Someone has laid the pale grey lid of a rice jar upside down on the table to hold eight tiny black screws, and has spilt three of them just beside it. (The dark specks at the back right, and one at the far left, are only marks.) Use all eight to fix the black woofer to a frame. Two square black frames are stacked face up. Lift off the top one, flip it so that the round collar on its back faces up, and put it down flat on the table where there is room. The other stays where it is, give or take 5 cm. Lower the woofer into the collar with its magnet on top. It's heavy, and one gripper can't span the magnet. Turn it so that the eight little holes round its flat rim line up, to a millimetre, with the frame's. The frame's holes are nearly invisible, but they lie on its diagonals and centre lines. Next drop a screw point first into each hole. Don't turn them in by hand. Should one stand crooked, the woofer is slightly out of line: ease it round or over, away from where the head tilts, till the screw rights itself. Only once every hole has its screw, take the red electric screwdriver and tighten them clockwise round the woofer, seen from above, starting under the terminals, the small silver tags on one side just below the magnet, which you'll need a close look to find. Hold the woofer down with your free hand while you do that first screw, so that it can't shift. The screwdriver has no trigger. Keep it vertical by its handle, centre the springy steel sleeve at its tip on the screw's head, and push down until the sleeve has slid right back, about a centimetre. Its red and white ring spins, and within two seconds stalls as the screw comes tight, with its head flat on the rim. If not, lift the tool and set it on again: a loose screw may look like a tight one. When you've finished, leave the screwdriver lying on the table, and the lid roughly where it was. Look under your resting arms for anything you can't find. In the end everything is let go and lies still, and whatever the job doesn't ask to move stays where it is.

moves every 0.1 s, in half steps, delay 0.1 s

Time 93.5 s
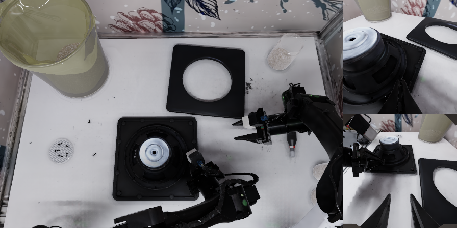C572 R544690297413548496495500600041 L509701279458554573587501550007

L492502518
L494498517
L495498515
L492500512
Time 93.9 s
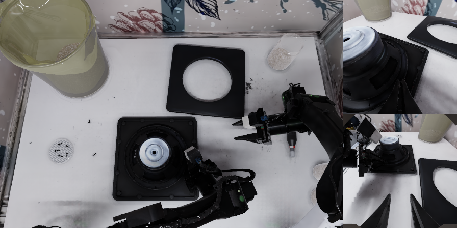C572 R544690297413548496495500600041 L508703281457554572586502550007

L495496510
L500492508
L501492507
L501492507
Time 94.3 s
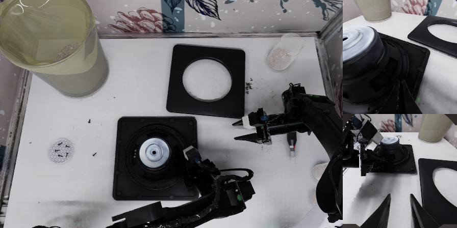C572 R544690297413548496495500600041 L507704281457554573587503550007

L501492507
L500492508
L501492507
L501492504
L501494501
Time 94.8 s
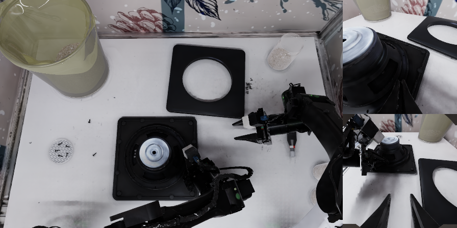C572 R544690297413548496495500600041 L507703283458554573587501550007

hold
hold
hold
hold
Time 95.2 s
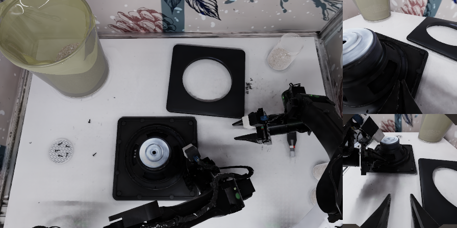C572 R544690297413548496495500600041 L507703283458554573587500549007

L497504500
L494506500
L496506501
hold
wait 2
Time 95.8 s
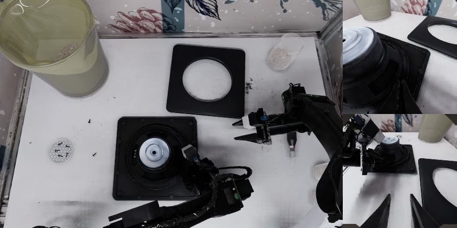C572 R544690297413548496495500600041 L507704283458554573587501549007

hold
hold
hold
L501498501
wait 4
L501502501
L503504503
L503508503
L501512501
L503512500
L501512499
